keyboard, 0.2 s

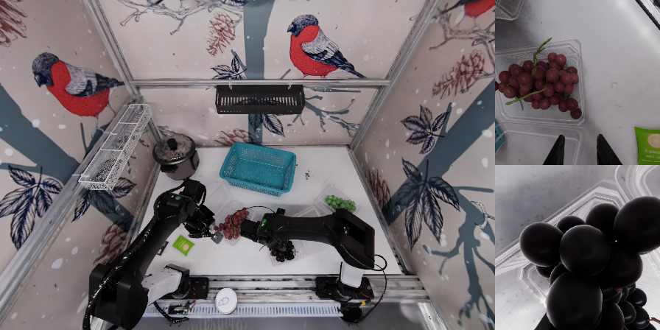R 119 835 296, 28 92 29, 91 -15 -38, 32. L -146 750 310, 33 94 7, -63 27 -73, 26. Camera 880, 0 77 64, 100 0 0

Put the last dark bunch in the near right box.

R> f4 s2 k5 e1 j2 x7
